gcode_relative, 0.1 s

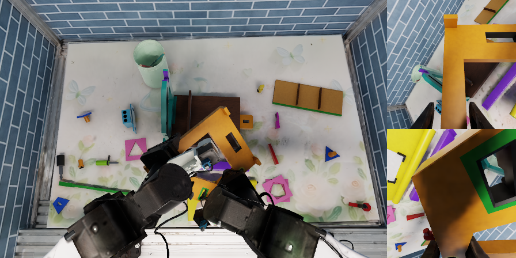R 195 -62 248, 55 14 -82, 67 52 54, 28. L 260 55 334, 73 -30 -61, -66 -53 -54, 43. Camera 154 18 868, 26 2 -97, -1 -100 -2

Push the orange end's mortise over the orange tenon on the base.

T1 G91 G1 X0.0 Y0.0 Z0.0 A0.0 B0.0 C0.0 S0.0
T2 G91 G1 X-5.7 Y1.3 Z3.1 A0.4 B0.1 C-0.3 S44.1
